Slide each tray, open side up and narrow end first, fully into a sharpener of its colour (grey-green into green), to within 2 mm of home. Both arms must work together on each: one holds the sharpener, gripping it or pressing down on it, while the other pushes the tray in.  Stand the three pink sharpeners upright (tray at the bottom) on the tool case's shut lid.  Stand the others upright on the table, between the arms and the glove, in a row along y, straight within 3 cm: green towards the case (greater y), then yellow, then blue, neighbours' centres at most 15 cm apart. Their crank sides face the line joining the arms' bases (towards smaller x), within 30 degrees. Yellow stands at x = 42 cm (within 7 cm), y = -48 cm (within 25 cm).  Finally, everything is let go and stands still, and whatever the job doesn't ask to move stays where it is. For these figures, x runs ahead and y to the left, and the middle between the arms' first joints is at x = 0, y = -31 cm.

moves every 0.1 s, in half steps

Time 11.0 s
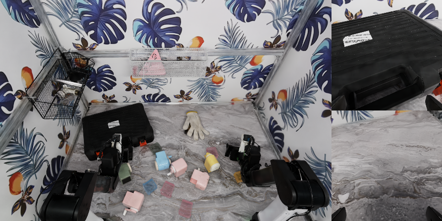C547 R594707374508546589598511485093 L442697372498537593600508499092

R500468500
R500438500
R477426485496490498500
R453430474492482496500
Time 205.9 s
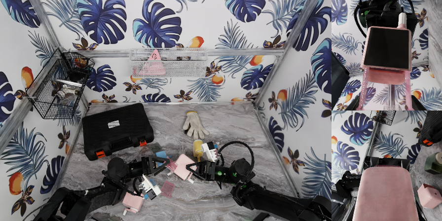C547 R519661322402493516499594534054 L503660327598489517506595529054

L500504498
L500504498
L500504498
L500504500
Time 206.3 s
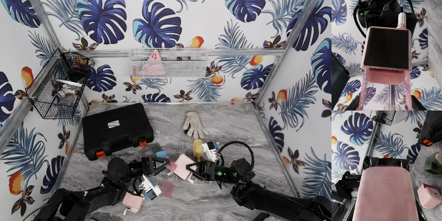C547 R519661323402493517499594534054 L503660327598489517505595530054

L500504500
L500504498
L500504498
L504502496502500504490
L506500492504498506490
L510500490506498508490
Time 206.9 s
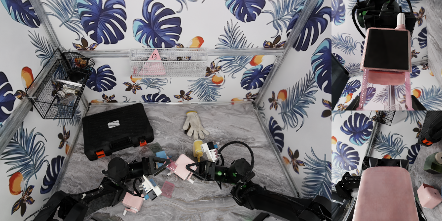C547 R519661323402493517499594534054 L504661327598491518503595531054

L512502491506500508490
L514502491504502506490
L517502489502504506490
L519502489502504504490
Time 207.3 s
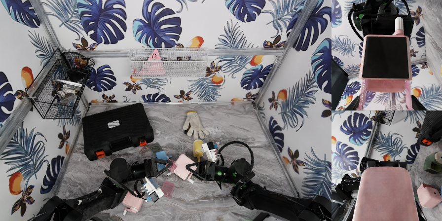C547 R519662323402493517499594534054 L505661325598493520500594533054

R500496500 L519502489502504504490
R500496500 L512500491
R500496500 L508500494
L504498496
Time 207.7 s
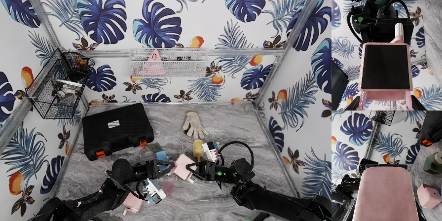C547 R519661323402493517499594534054 L507661324598494520499594534054

L504498496500506502490
L504498496500506502490
L504498494500506502490
L504498492498506500490
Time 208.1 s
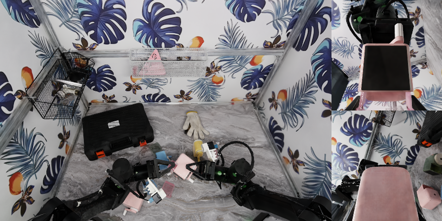C547 R519661323402493518499594534054 L508661324598494520499594534054

L502500492498506500490
L502500494
L500500496
L502502496
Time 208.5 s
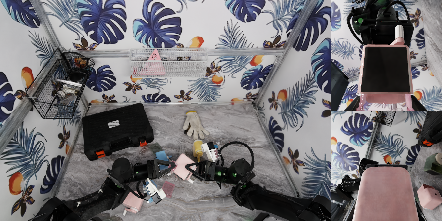C547 R519661323402493517499594534054 L508661324598494518499594534054

hold
hold
hold
L500500500500502500514
L500500502500500500507
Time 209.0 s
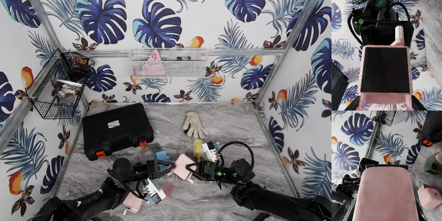C547 R519661322402492517499594535054 L508661324598495517499594533059

L502500502500500500528
R502504504 L500494500502500498518
R502506504 L500492500502500498511
R502510504 L498484500506500496500
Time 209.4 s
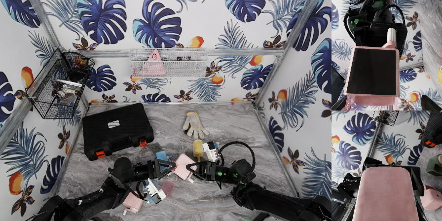C547 R519660322402491516497593536054 L508663324598496517498595531082

R502510504 L500484498506500496500
R502510504 L500486498506500496500
R500510504 L484480509506514504500
R500508502 L467474520506526510500
R500508502 L457470526505536514500
R500510504 L459476514505544516500
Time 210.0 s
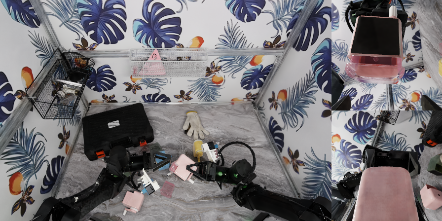C547 R519659321402490515497593537054 L503658331599500511496594533082

R500512506494502496490 L476496491503538514490
R498512506494502496490 L487506479500528508490
R498510504 L497512474500518504460
R500504504 L499504482504512500460
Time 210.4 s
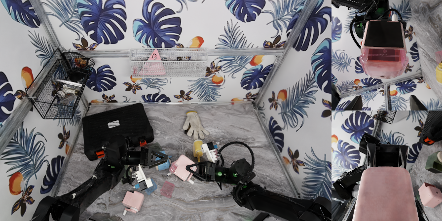C547 R519661322401493515498594534054 L501659330600505499495595531046

R500502506 L507500484506508498465
R500498504 L515500481508506498485
R500498502 L521504475508504498493
L521508471506502498500
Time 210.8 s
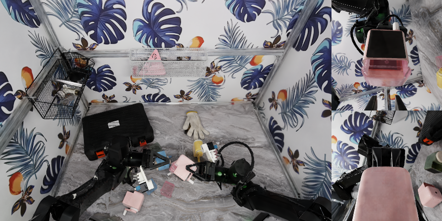C547 R519661322402493516499594534054 L503660327600506496496595530021

L517504477508500498500
L513496485508498496500
L513490487510498494500
L513492485510498496500
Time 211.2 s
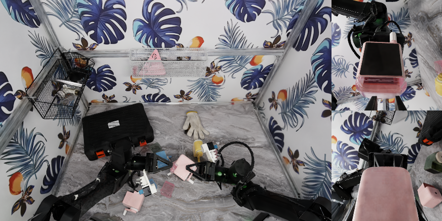C547 R519661322402493516499594534054 L506662325600507496495595529021

L513492485510498496500
L511490484510498496500
L509492482508502496500
L509492480508504496500
